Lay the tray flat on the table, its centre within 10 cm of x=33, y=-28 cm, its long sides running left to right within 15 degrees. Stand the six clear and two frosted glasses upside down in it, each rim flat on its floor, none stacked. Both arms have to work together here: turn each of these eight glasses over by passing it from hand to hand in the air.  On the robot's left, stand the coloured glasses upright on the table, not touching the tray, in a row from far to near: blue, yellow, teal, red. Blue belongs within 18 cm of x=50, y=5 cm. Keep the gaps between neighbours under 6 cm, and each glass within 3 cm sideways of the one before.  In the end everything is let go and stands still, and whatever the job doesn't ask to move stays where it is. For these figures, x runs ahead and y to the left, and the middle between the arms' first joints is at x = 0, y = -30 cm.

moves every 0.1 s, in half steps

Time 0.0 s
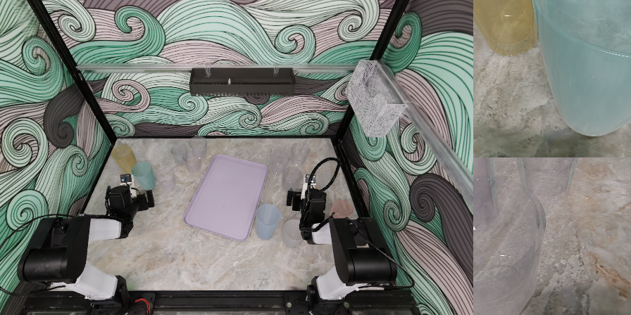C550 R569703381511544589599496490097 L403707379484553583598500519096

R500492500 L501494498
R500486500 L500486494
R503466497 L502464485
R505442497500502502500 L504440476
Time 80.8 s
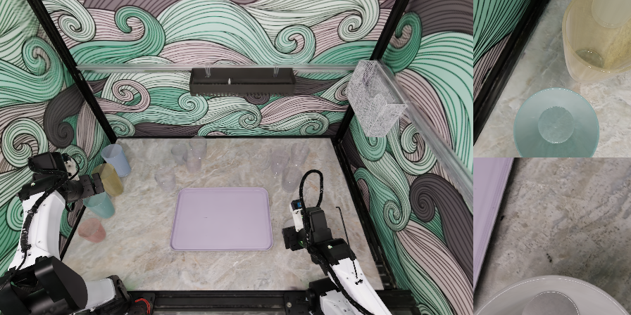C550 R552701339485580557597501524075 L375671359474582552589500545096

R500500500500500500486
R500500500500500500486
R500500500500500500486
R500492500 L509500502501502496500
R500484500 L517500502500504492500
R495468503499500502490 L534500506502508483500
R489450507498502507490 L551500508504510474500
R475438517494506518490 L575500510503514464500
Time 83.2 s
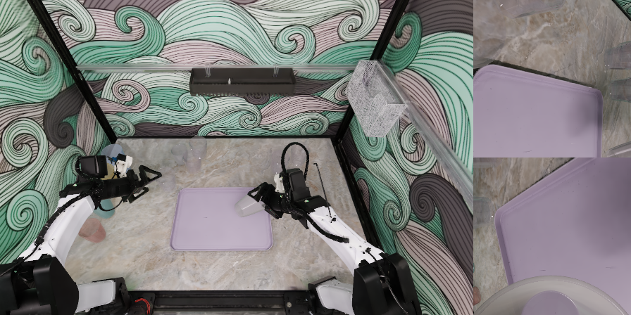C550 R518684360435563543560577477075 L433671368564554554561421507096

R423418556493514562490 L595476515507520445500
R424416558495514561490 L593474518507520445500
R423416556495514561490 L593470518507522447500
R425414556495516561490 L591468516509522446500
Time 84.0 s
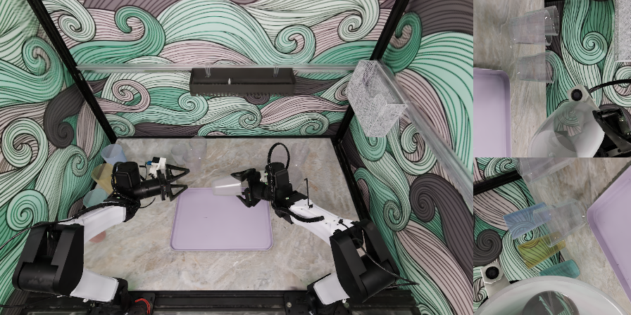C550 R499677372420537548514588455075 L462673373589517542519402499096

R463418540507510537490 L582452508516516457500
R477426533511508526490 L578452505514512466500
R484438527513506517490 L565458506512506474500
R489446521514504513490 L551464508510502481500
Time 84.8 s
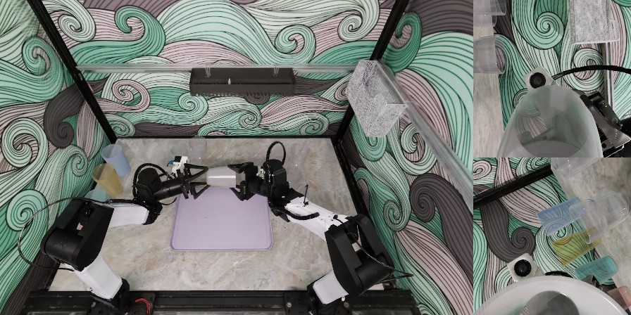C550 R496670376418526552501590456075 L479668372594498535501400492096

R496474509507500504490 L524484514
R499488504 L520488514
L514490513
L514490513
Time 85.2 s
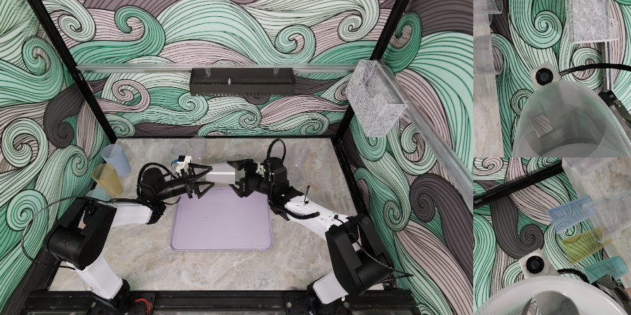C550 R495667377418523552499591458075 L482668372594497535500400492096

L516490513
L517490512
L511490512
L505492513
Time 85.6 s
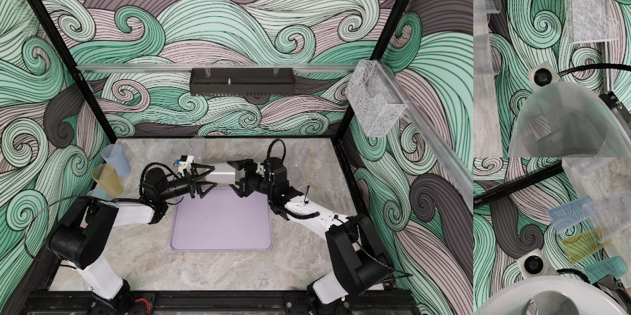C550 R495668377418523552499591458075 L484668372594497535500400492096

L501492514
L503492512
L503490512
L502492510
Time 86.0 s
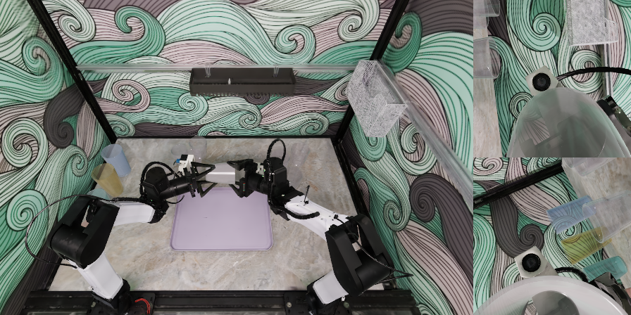C550 R495668377418523552499591458075 L485667373593497536500400491096

L501494506
hold
hold
hold
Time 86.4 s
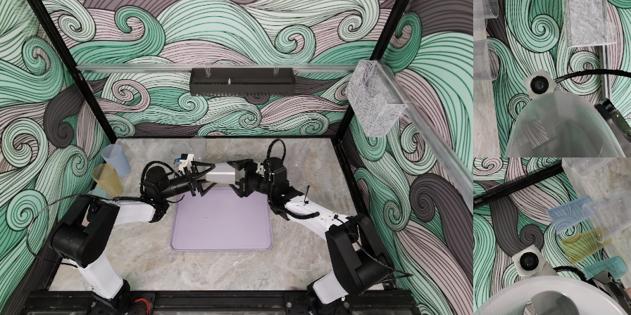C550 R495668377418523552499591458075 L485667374593496536499400491096

L500498500500500500460
L500500500500500500460
L500500500500500500470
L500502498500500500483
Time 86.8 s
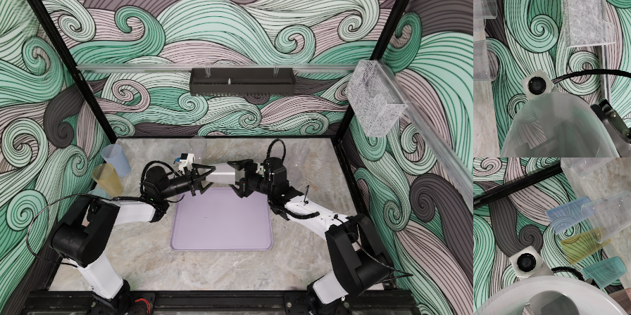C550 R495668377418524552499591458075 L485666374593496536499400491064

L500502498500500500484
L500502500500500500484
L500502498
L500502498
L500502498
L500502498
R500500498500500500522 L500502500
R500500498500500500522
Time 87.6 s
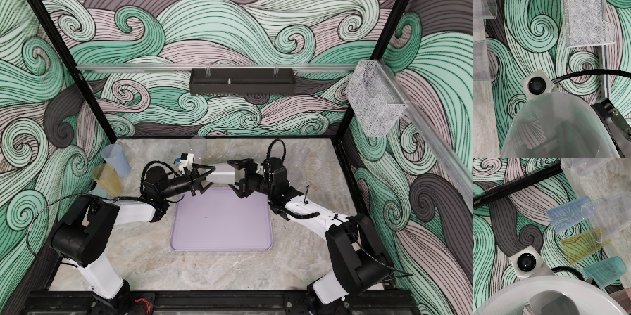C550 R495668377418524552499591458087 L485667374593496536499400491064

R500500498500500500517 L500500498
L500500498
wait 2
R508500500
R516500500
R539502500501500498500 L491500498
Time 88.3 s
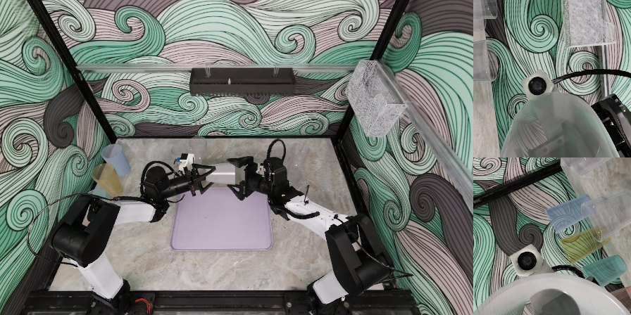C550 R496668377418523552499591458096 L485667374593496536499400491064

R558504500502498493500 L485500498
R573508496506496484500 L474502496500500508490
R576516489506492474500 L469502493504502516490
R566522485509488463500 L468508487505504528490
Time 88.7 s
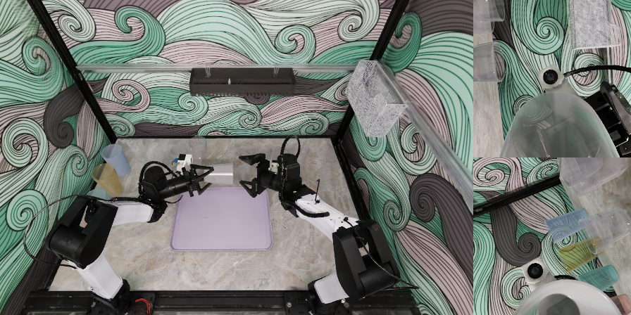C550 R507668379420527554504592460096 L482668374593499537503400491064

R560528485509484454500 L474512480508508539490
R553524489512482450500 L485520475506512548490
R553520491513480447500 L490524476507514552490
R555524488513482445500 L490528476505514554490
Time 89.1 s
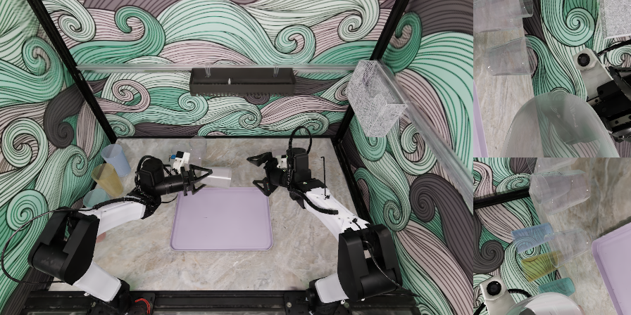C550 R516670380425541552526591467096 L480669372592516535523404485064

R556530486511482444500 L487536472504514557490
R559536487508482442500 L486538470503512559490
R564540490508484440500 L486536469503510559490
R566542494508486440500 L485534465505512559490
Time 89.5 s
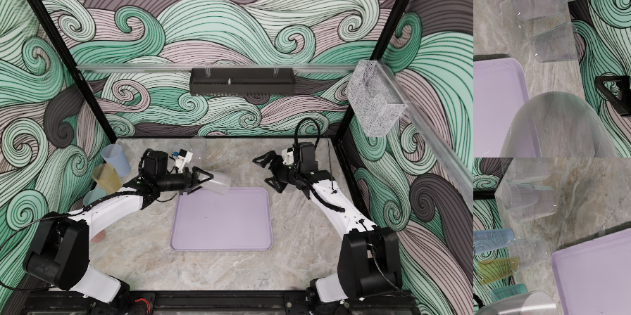C550 R524670381433554551550584477096 L479673371586539532546413482064

R568550493505486439500 L484532463505512559490
R568552493503488439500 L481528464506510558490
R569548495505488439500 L479524466506510558490
R571544496505488439500 L477524467506510558490
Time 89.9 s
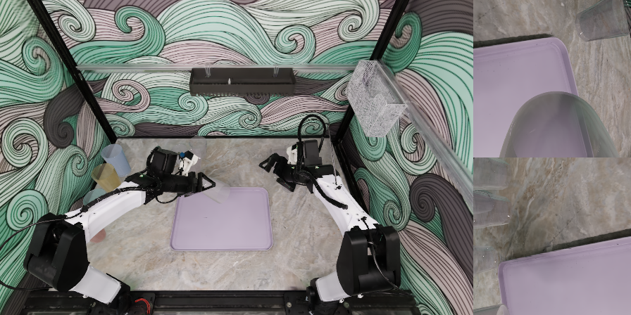C550 R533674381446567551571569485096 L478678367574560530567430476064

R571540496505488439500 L476520469506510558490
R574538498505488439500 L474524470505508559490
R574538498505488439500 L474526470503508559490
R574536500505488439500 L472532472503508561490
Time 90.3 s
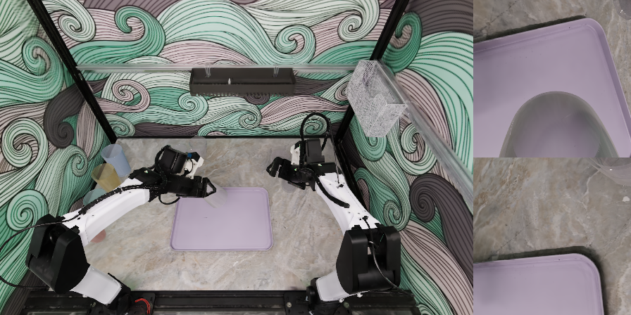C550 R542678382462575553587549494096 L478679364558575532581451469064

R574534500506488441500 L470536472501506562490
R572532500506490443500 L468536473501506560490
R567530497503490448500 L467532475500504556490
R559530495501492454500 L466524482500504548490
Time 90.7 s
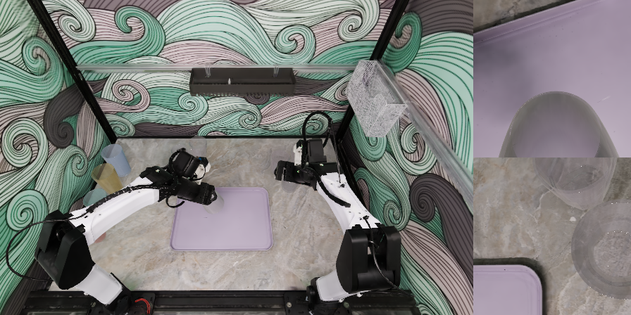C550 R550679384478579557596526501096 L477683361539586532589473464063

R550530494500494461500 L467518484498502542490
R543530491500496467500 L469514485499502535490
R537530491499496471500 L475512484498502532490
R535524491498498474500 L477510483497502528490
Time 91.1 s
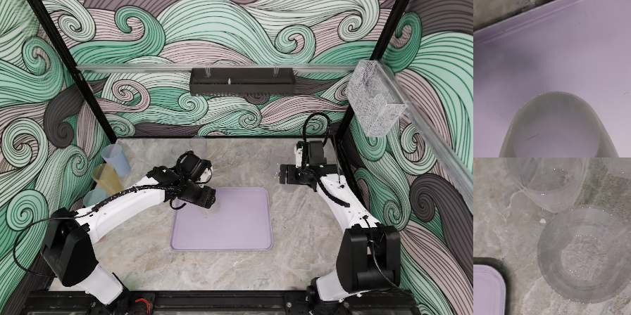C550 R555682384487581558599513505096 L476685360527590534592487462063

R531518492498498478500 L478508487496502524490
R531518492499498480500 L478508487496502524490
R531520492499498480500 L480508486496502524490
R526518489498500484500 L482506486497502519490
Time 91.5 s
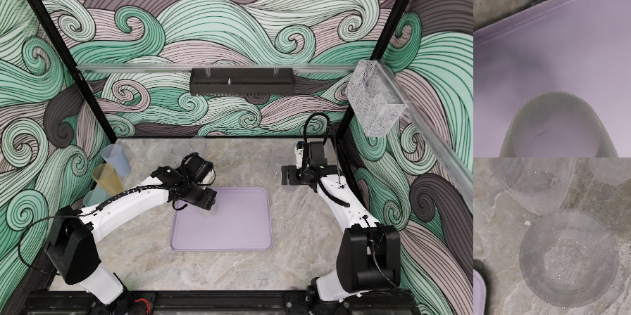C550 R557683385491580559600505507096 L475686360521592534592494461063

R520514489497502488500 L482504486496502516490
R514512488496502493500 L481502488495500514490
R512512489496502493500 L481502488495500512490
R511512487497502495500 L483502488494500510490
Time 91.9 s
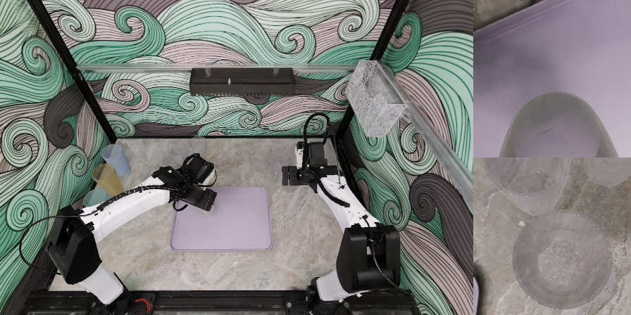C550 R558683385493580559600503507096 L474686360518592535592497461063

R511512487497502495500 L487502489494500508490
R510510489 L492502492495500505490
R506502492 L495502495
R505498495 L497504497
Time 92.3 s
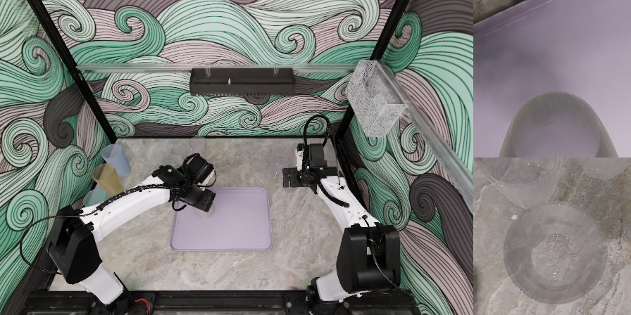C550 R559684384495581558600501507096 L473686359515593533592498461063

R503498495
hold
R500504498
R500504498
R500504498
R500504498
R500504498
R500504498
R500504498
hold
R499530511 L502512500
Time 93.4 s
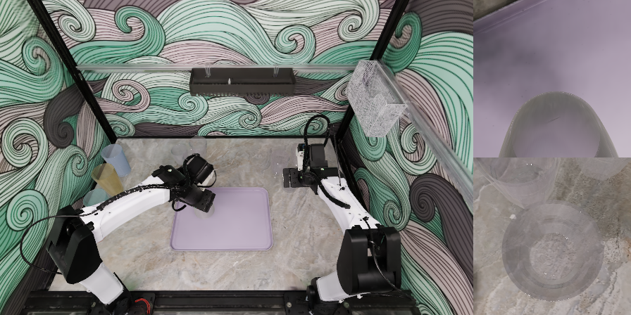C550 R560684383495581558600501507096 L473687358515593532592499461063

R499558521 L501524498
R501572529 L501532496
R499574544 L501548496
R497558554 L502550500
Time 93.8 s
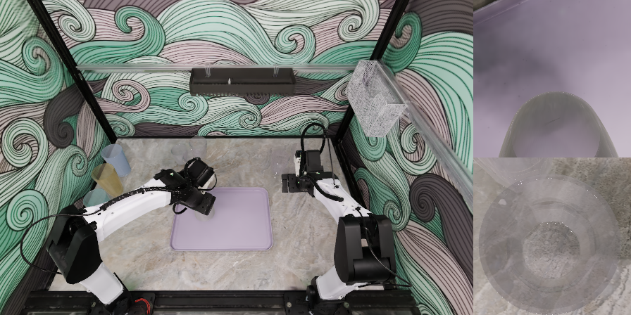C550 R560696385496584555600501506096 L473691358515594532592499461063

R496542559511500501500 L502550501
R497532554511500501500 L503542503
R496522549508500500500 L505532503
R497514546506500500500 L505526505
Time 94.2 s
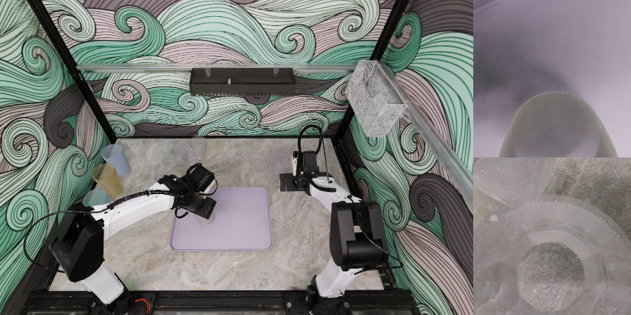C550 R560702390496583555600501506096 L473697358515594532592499461063

R497508544506500500500 L503522503
R495496547508500500500 L500522502
R496488549511500501500 L500520500
R495488547511500501500 L498520499
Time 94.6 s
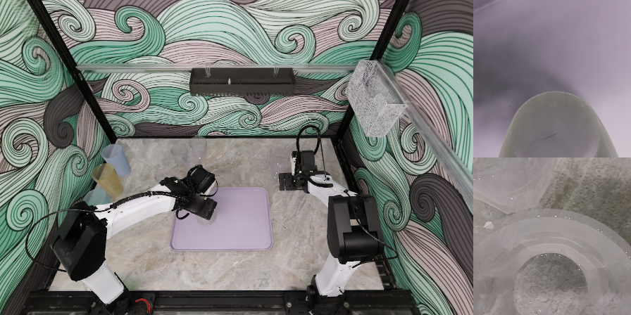C550 R560704393496583555600501506096 L473699358515593533592498461063

R495492545511500501500 L498520499
R496496540508500500500 L497520497
R497492536508500500500 L497516497
R496488532508500500500 L497512497
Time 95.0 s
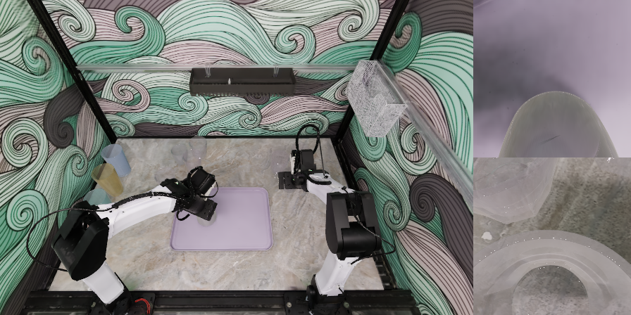C550 R560705395496583555600501506096 L473701358516593533592498461063

R495486530508500500500 L498510499
R497488528508500500500 L497510497
R497488528506500500500 L497508497
R496490526506500500500 L498506499
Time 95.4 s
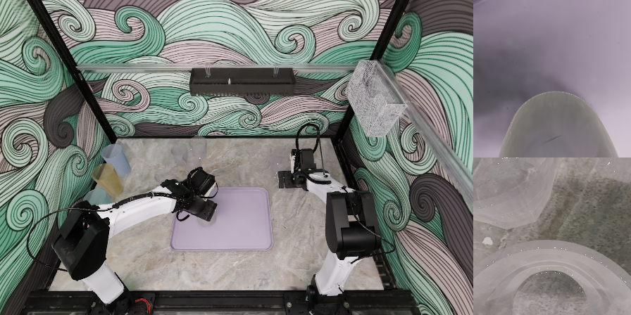C550 R559705396496583556600501506096 L473702358516593533592498461063

R497490521506500500500 L498504499
R499494513
R501498506
hold
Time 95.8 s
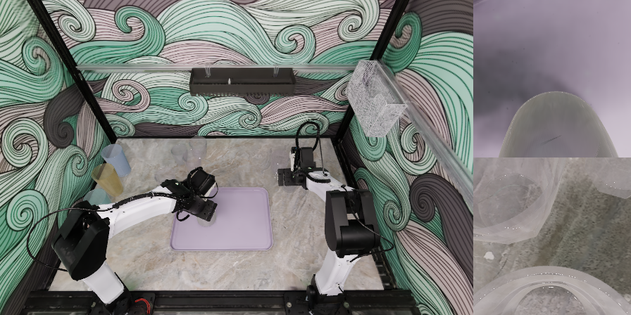C550 R559704398496581558600501506096 L473702358516593533592498461063

hold
hold
hold
R500500500500500500471 L498502499498500500534
R498500500500500500471 L498502499498500500534
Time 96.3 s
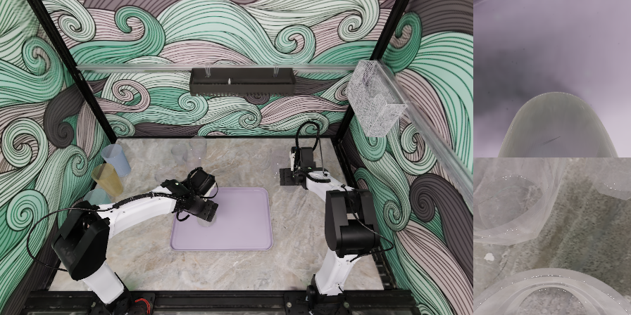C550 R559704398496581558600501506083 L473702358516593533592498461084

R500500500500500500484 L498502499498500500524
R500500498500500500485
R500500500500500500485
R500500498500500500485
R500492498 L501492498
R500484498 L501484498
R495468497499500504490 L500466498
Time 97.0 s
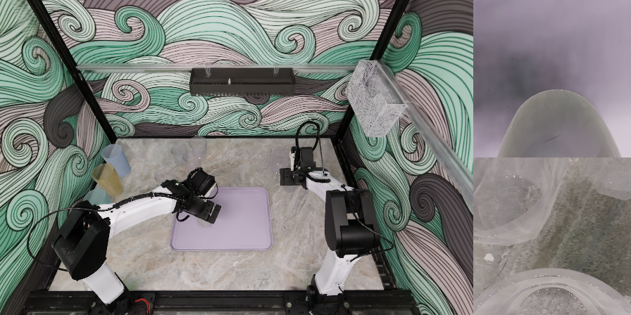C550 R559703399496581558600501506082 L473702358515594532592499461096

R488452495498502509490 L500446500499500496500
R472442488497504519490 L503428505499498488500
R458436480495506528490 L503422505499498480500
R439440470492508541490 L500426506496496468500
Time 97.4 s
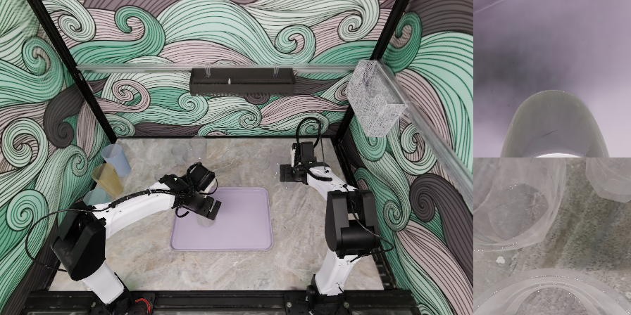C550 R558699399493583556600507503082 L473697359518593531592495461096

R423438466490508550490 L498430509496494458500
R415442464489508554490 L502434510496496450500
R412444462488510559490 L510442508495496446500
R410444461488510559490 L516448506496498443500
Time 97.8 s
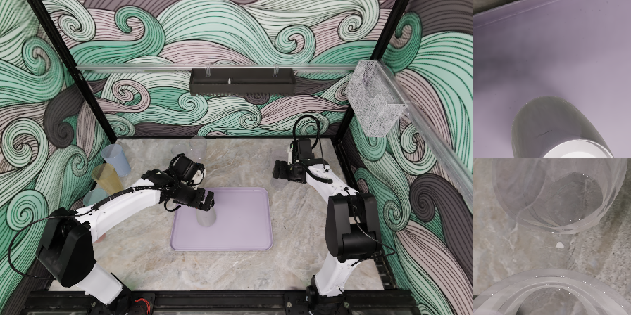C550 R548694395478582552596529496082 L470691361533590529592477468096

R410442461488510561490 L519448510495498441500
R410438463488510561490 L521444511497500439500
R410438463488510561490 L522438515499500438500
R410440461488510561490 L522434515501500438500
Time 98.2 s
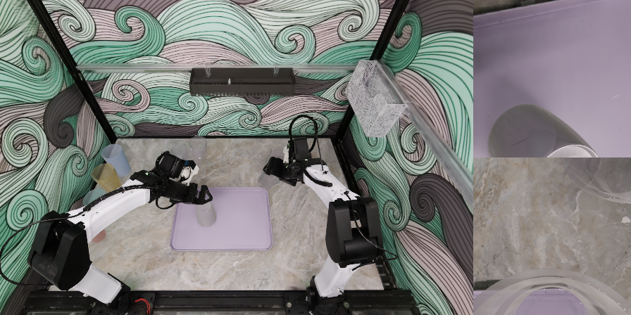C550 R537689392461578550585551487082 L470689363552581527585454475096

R409442459488508561490 L524432513503500437500
R411446458488508561490 L522430513503500437500
R414448460487508561490 L520426514503500437500
R414448462489508563490 L520422515505500437500
